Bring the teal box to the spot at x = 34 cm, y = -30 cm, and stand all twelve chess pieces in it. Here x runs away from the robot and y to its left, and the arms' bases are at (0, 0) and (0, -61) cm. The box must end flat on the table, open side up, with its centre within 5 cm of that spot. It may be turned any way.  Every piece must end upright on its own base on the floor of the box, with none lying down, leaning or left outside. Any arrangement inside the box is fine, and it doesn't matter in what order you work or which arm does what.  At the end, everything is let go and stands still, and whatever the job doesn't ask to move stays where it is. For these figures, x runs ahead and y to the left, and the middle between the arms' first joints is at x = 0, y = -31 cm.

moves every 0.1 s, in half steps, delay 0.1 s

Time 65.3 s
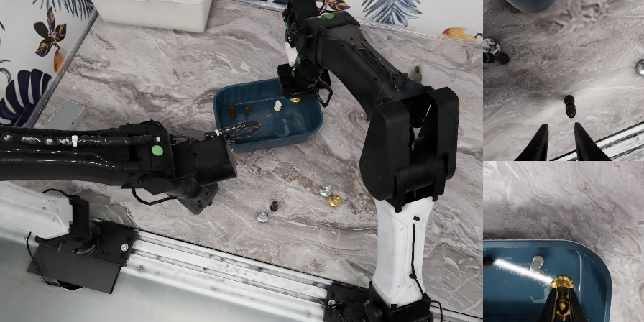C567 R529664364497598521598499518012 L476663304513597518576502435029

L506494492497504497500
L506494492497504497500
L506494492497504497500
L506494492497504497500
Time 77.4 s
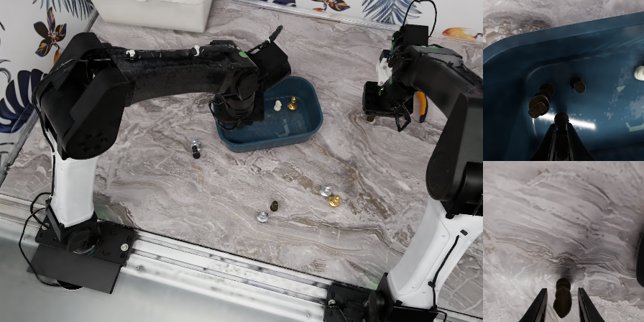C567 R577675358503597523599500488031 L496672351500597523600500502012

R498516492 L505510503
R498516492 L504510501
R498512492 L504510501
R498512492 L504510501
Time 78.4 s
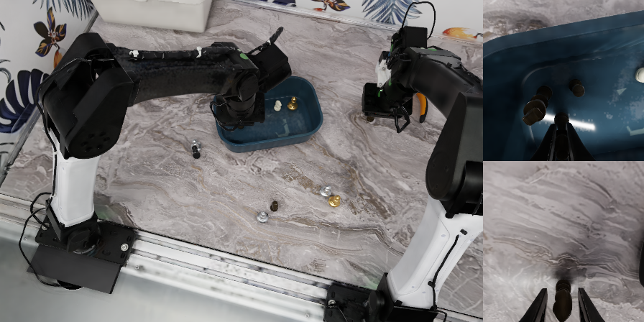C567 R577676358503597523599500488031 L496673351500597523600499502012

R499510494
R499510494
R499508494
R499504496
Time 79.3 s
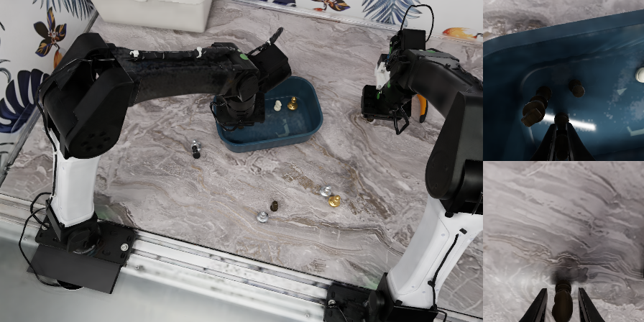C567 R577677357503598522599500488016 L496673351500597523600500501013

R500498500500500500485 L500500500500500500510
R500498500500500500485
R500498500500500500485
hold
R500486500 L500482500
R500472500 L502466500
R500448502 L502436500
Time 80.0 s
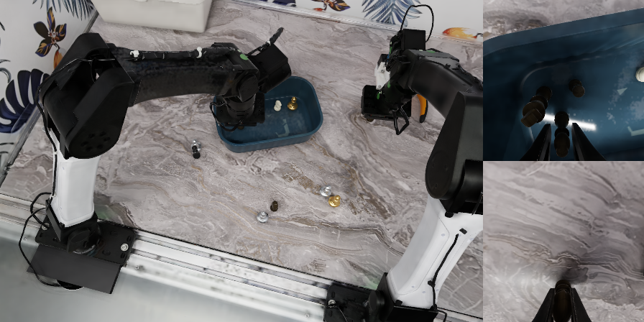C567 R577677357503598522599500488016 L496673351499597522600500501023

R499424504 L504406501
R500394508 L507380488501508498500
R498372507506498499490 L503366470501516498500
R479372499504492499490 L500390442501528498500
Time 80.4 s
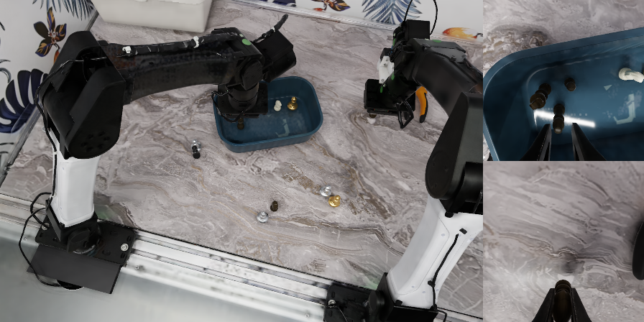C567 R577670358502598520599500488016 L497663351499597522600501499023

R461378491504488499490 L502418417501536498500
R457402486504486499490 L502448419500534498500
R433432480502480500490 L500472418498534500500
R419450481504476499490 L502480419498534499500
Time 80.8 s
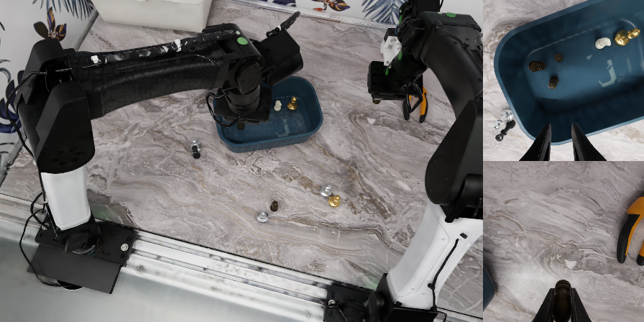C567 R573658357501598520600500493016 L499655340503597523598502481023

R424456486506478499490 L505476429499530496500
R420460485506478499490 L516468424500532492505
R419464483506478499490 L519466421501534487505
R428466483506480499490 L515472428499530490500
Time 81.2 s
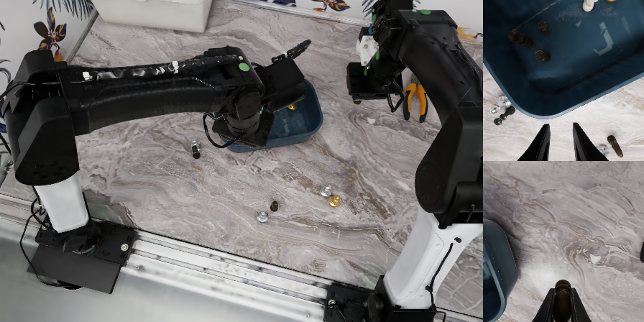C567 R560657356499598519600500504016 L499655328504598521594504465028

R424466484506480500490 L516472424499532490500
R420466485506480500490 L520472423499534488500
R431464487508482500490 L515474428499532490500
R424466484508480500490 L516474424499532488500
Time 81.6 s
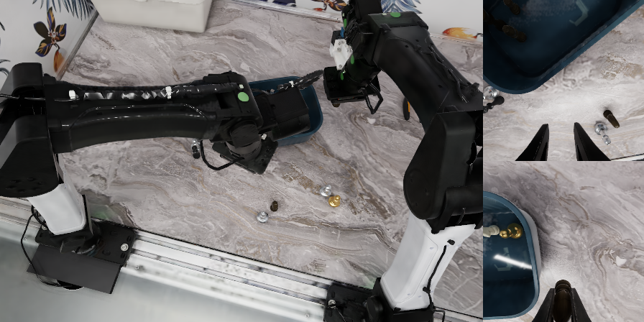C567 R547657354497598519599500516016 L500655315507598520586504449028

R420466485508480500490 L517474421497534488500
R429466489508482500490 L515474428498530490500
R431480495508482500490 L518478423498532490500
R438492501508484500490 L518484425498532490500
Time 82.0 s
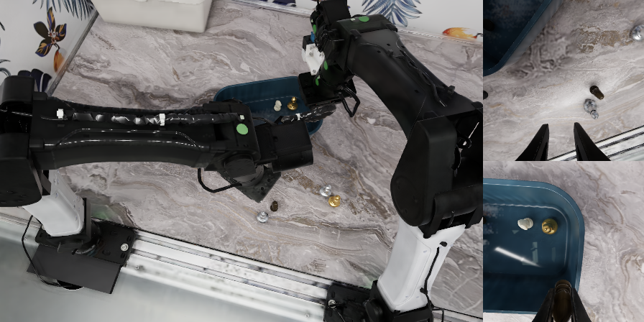C567 R535657352495598518596500526016 L503655304511598518576504435028

R446500508508486500490 L515486428496530491500
R462514512506490500490 L516498450495524489505
R477526514504492501490 L518504473495516489505
R487530516502494500490 L519510485497512488500
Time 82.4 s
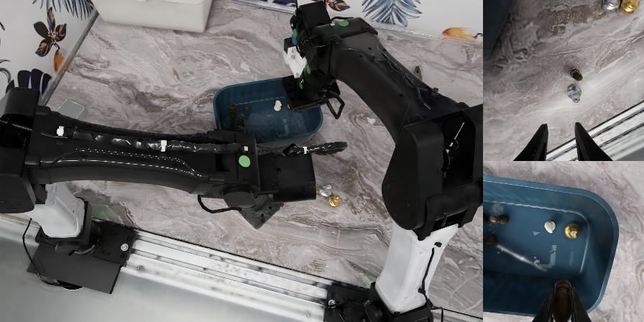C567 R529659352493598520595500531016 L504658295512598516566504425032

R490528511502494500490 L522508488497510488500
R490522511502494500490 L522508490498508490500
R492516508504494499490 L520508489496506493500
R492514508504494499490 L518510489496506493500
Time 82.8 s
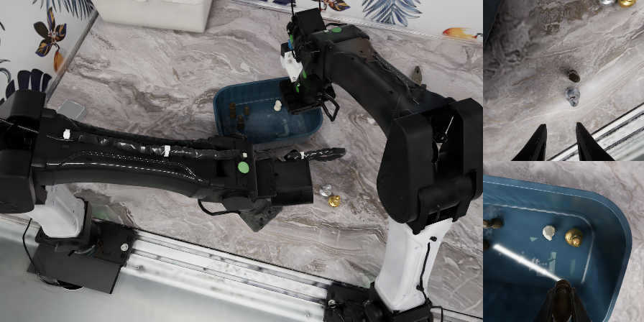C567 R528663354493598520595500532016 L505661295515597516564503423032

R493514506502494500490 L514512488495506495500
R493516506 L513512486495508495500
R493514506 L514510488495506495500
R493510504 L512506489495504497500
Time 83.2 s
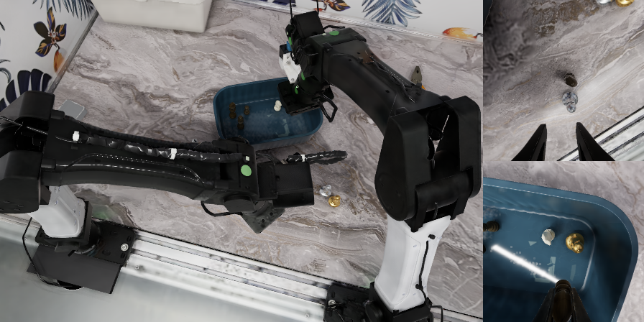C567 R528665354493598520594500533016 L506663295516597516562502422032

R494504501 L510500489497504497500
R494500501 L508496490497502497500
R494500500 L508494490497502495500
R494500500 L508494490497502495500
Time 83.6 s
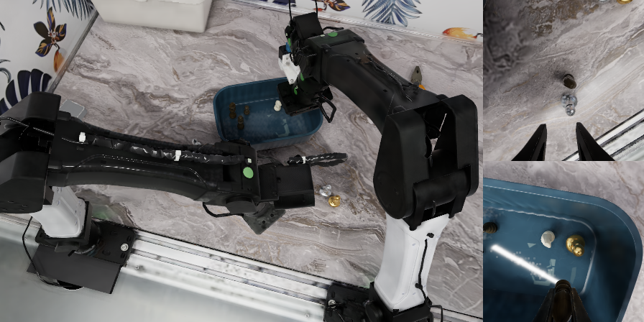C567 R528666355493598520594500533016 L506664295516598515562503421032

R494500500 L508494490497502495500
R496500499 L506492490
R494500500 L506492490
R494500500 L504492491
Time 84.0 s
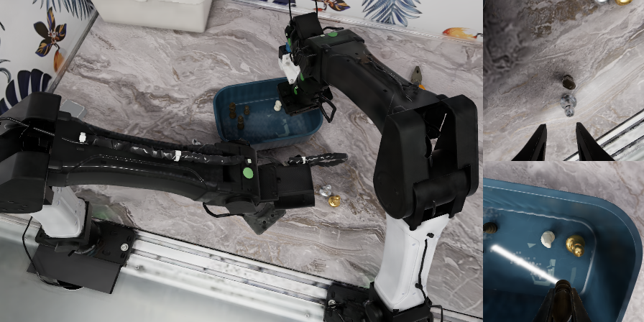C567 R528666355493598520594500533016 L507664295516597515561502421032

R496500499 L504492491
R496500499 L504492491
R494500500 L506492490
R494500500 L506492490
R496500499 L506492490
R496500499 L504492491
R496500499 L504492491
R494500500 L502492493
R494500500 L503492495
R496500499 L503492495
R496500499 L503492495
R496500499 L503492495
R496500499 L503492497
R496500499 L503492495
R496500499 L503492495
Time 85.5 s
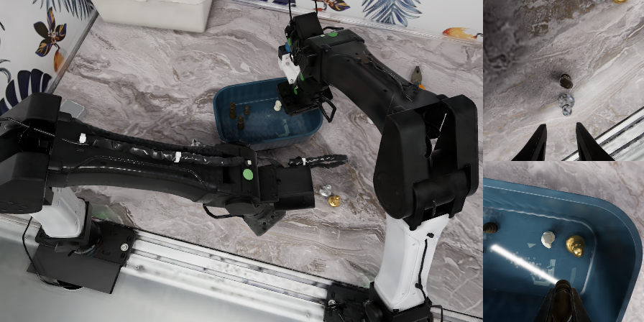C567 R528666355493598520594500534016 L507664294517598515561502421032

R496500499 L503492497
R494516501 L505510497
R495530503 L509524496
R495538505 L510534498
